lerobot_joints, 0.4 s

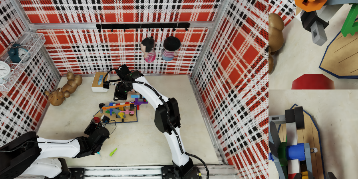R joints 35 127 123 -62 -25 -47, 391 48 180, 8 56 -83, 100 -7 5, 29. L joints -56 78 20 14 -61 5, 266 166 101, 92 19 -35, -10 -73 -68, 40. Camera -133 -64 879, 64 0 -77, -1 -100 -1
{"right_j1.pos": 35.1, "right_j2.pos": 126.8, "right_j3.pos": 123.5, "right_j4.pos": -62.1, "right_j5.pos": -24.7, "right_j6.pos": -47.3, "right_grip.pos": 30, "left_j1.pos": -56.5, "left_j2.pos": 78.2, "left_j3.pos": 19.8, "left_j4.pos": 13.7, "left_j5.pos": -61.4, "left_j6.pos": 5.4, "left_grip.pos": 42}

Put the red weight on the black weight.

{"right_j1.pos": 35.1, "right_j2.pos": 126.8, "right_j3.pos": 123.5, "right_j4.pos": -62.1, "right_j5.pos": -24.7, "right_j6.pos": -47.3, "right_grip.pos": 31, "left_j1.pos": -56.6, "left_j2.pos": 77.5, "left_j3.pos": 19.8, "left_j4.pos": 17.3, "left_j5.pos": -63.6, "left_j6.pos": 5.6, "left_grip.pos": 0}
